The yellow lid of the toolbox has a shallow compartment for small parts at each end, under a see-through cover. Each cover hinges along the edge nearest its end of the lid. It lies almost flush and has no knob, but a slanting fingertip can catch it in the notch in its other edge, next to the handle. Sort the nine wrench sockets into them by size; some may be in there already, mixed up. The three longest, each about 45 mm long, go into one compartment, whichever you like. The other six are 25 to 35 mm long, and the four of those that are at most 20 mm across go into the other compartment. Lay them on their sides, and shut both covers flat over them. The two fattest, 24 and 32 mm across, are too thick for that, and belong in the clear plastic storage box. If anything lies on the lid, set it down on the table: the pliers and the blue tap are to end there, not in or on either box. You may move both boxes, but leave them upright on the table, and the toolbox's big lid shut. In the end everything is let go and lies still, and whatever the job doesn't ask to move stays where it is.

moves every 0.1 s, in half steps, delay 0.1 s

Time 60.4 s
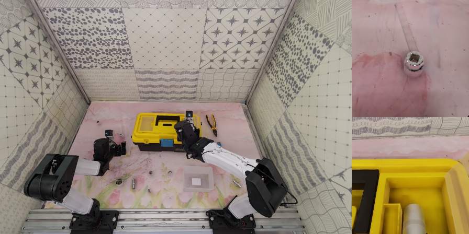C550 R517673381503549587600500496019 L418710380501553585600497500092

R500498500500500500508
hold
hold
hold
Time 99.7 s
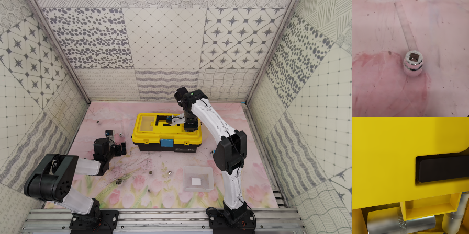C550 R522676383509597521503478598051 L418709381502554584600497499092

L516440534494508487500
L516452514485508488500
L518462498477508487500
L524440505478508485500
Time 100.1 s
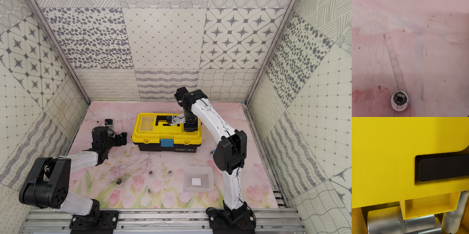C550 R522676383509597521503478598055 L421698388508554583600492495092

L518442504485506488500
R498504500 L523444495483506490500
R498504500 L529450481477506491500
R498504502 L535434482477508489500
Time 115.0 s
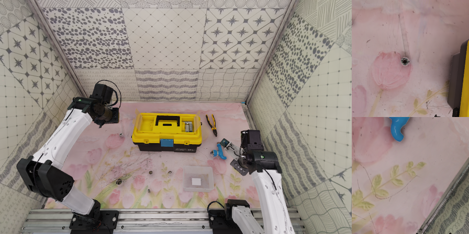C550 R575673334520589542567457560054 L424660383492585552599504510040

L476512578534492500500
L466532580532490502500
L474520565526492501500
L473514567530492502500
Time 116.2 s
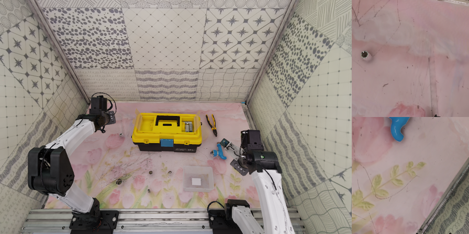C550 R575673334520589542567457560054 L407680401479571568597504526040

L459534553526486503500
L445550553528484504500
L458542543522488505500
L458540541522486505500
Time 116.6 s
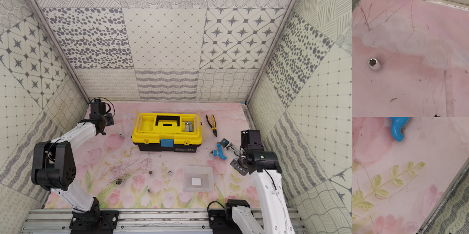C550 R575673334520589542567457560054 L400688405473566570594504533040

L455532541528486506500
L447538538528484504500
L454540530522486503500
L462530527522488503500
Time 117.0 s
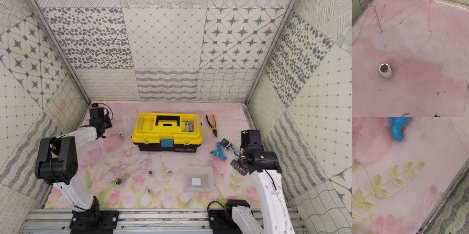C550 R575673334520589542567457560054 L393695408467561572592504539040

L470516526522490503500
L473516523522490503500
L473520521518490502500
L478520517516492502500
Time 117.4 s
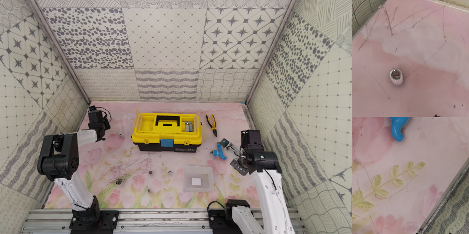C550 R575673334520589542567457560054 L388699409462556574590503544040

L484514516514494502500
L486512512512494502500
L486512512512494502500
L485518510510494501500
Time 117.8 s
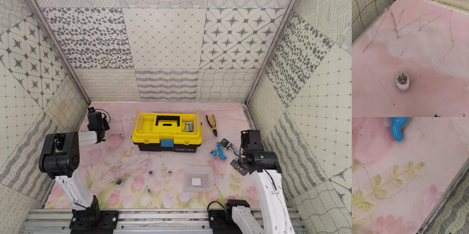C550 R575673334520589542567457560054 L386701410460553575589502546040

L485522508510494501500
L489520509508494499500
L493514509508496499500
L497508510508496499500
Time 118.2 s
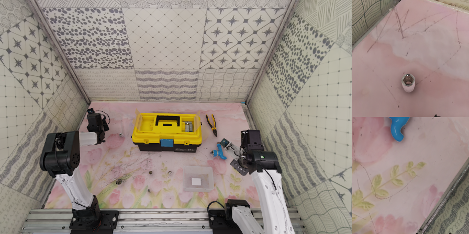C550 R575673334520589542567457560054 L384702410458552574588502548040

L497508510508498499500
L497510510506498499500
L499510508
L499510506
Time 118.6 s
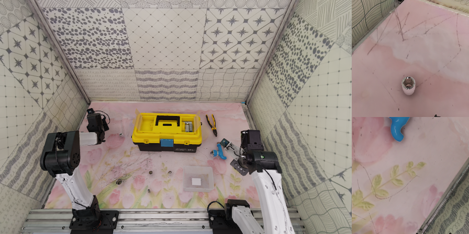C550 R575673334520589542567457560054 L383703410458551575587501549040

L499504504
L499498504
L499498504
hold
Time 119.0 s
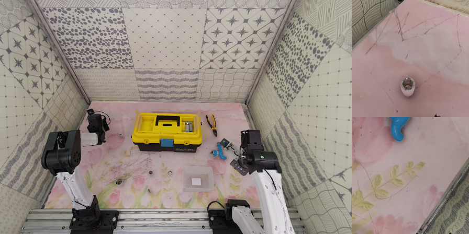C550 R575673334520589542567457560054 L383703411457550576587500549040

hold
hold
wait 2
L492514513
L485528526
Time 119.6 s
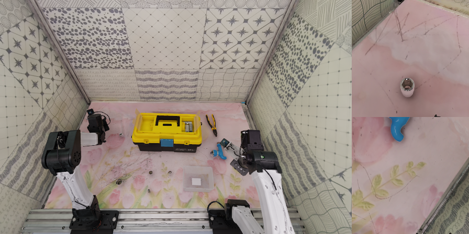C550 R575673334520589542567457560054 L383704411457550576587500549040

L477534537
L478524544
L485506540506502501500
L491496539508504501500
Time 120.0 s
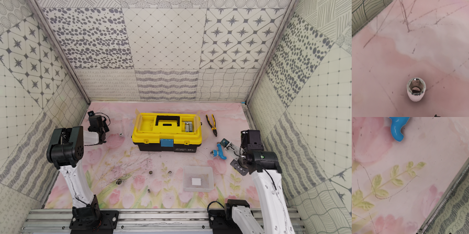C550 R575673334520589542567457560054 L379712414456552573586501551040

L495496536506506501500
L496498532506506501500
L496498528504506502500
L499498524504506502500
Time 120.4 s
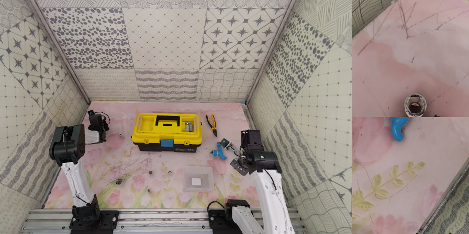C550 R575673334520589542567457560054 L378714417455551573586500552040

L499498526504506502500
L499496526504506501500
L497494524504506501500
L499494520504506501500
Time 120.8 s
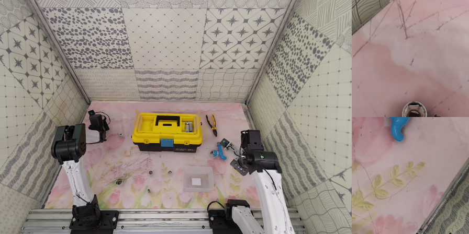C550 R575673334520589542567457560054 L377716419456551573586500552040

L500492516504506502500
L502490514504506502500
L504488515504506502500
L504488515504506502500
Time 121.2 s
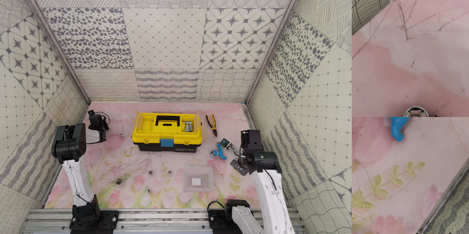C550 R575673334520589542567457560054 L376716420456551574586500552040

L504488515502506502500
L504490513
L503494508
hold
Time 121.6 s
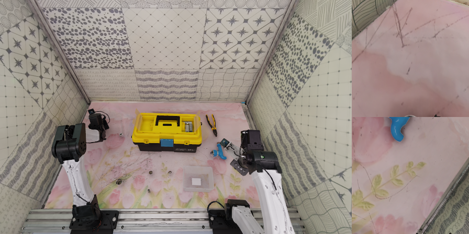C550 R575673334520589542567457560054 L377715422457550575587500550040

hold
hold
hold
L500502498500498498460
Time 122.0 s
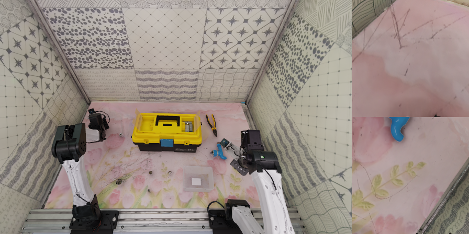C550 R575673334520589542567457560054 L377715422457550576587500549040

L500502498500498498460
L500502498500498498481
L500502498500500500484
L500502498500500500484
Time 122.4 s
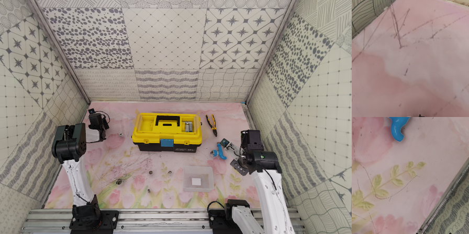C550 R575673334520589542567457560054 L377715422457550576587500549016

L500502498500500500484
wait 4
L508474499498502500490
L516446500498504502490
L550424516493518509490
L583400533488530517490
L613382547489540523490
L629376547489546527490
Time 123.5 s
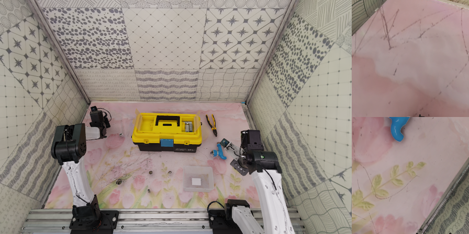C550 R575673334520589542567457560054 L383710424461553575590506543016

L629384535486546528490
L620392525486546530490
L617390519486544532490
L617382517488544535490
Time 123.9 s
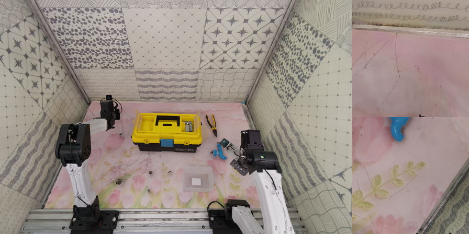C550 R575673334520589542567457560054 L403696432473553580596520520016

L617370515491544535490
L614362510495542538490
L607362501495540538490
L603362495497540540490
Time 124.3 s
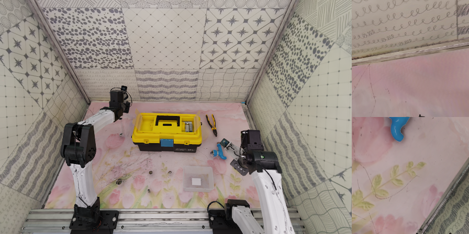C550 R575673334520589542567457560054 L422682437483553583594535497016

L599362486497538540490
L595368480497536542490
L593388465494534544490
L592408455490534545490
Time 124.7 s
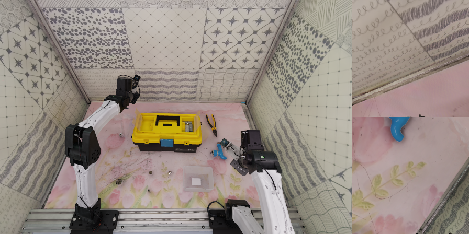C550 R575673334520589542567457560054 L439660438492548587584550480016

L584454442480532546490
L573480435476528547490
L548504442477520539490
L539522434473518539490
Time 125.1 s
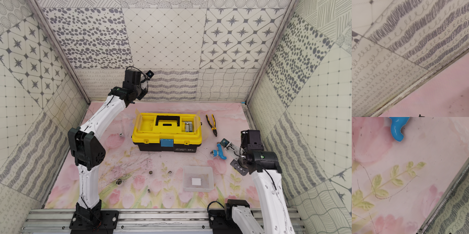C550 R575673334520589542567457560054 L454648431498550586568564465016

L535526428471516539490
L528516439478514531490
L529516433478514531490
L521526426475514535490
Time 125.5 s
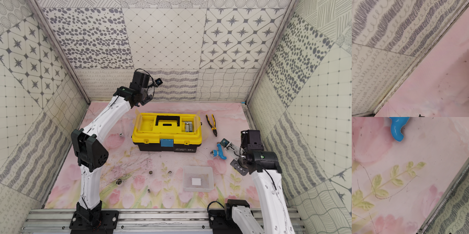C550 R575673334520589542567457560054 L461652423497560580554568451016

L512518435480510530490
L511520427478510531490
L504520422478510531490
L499518425478508529490
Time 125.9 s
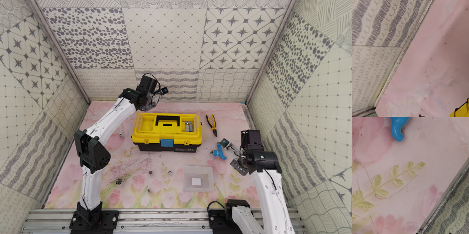C550 R575673334520589542567457560054 L465658414493568573541568440016

L493516429480508528490
L488508434483506524490
L484504439485506522490
L485492444490504519490
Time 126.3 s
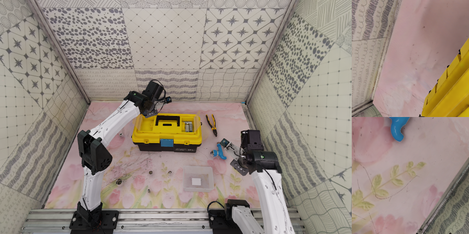C550 R575673334520589542567457560054 L466664406488575565530565430016

L486486450492504515490
L485476460497502512490
L484472464499502510490
L484472464499502510490
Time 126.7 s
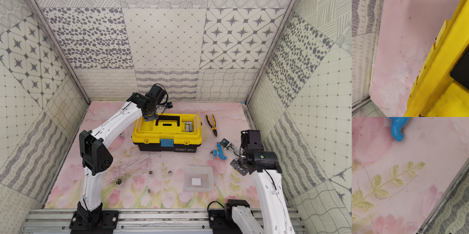C550 R575673334520589542567457560054 L466667402484578561525563426016

L485474462499504510490
L487474460499504510490
L487472460499504510490
L486466468501502506490
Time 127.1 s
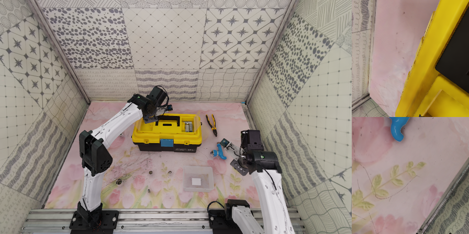C550 R575673334520589542567457560054 L466669400482579559522562424016

L485466472
L485464476
L487464478
L487464478
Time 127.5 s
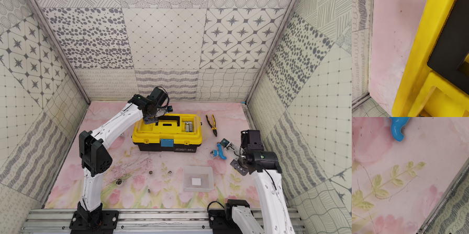C550 R575673334520589542567457560054 L466669399481579559520561424016

L487464478
L488468480
L494480487
L497498496
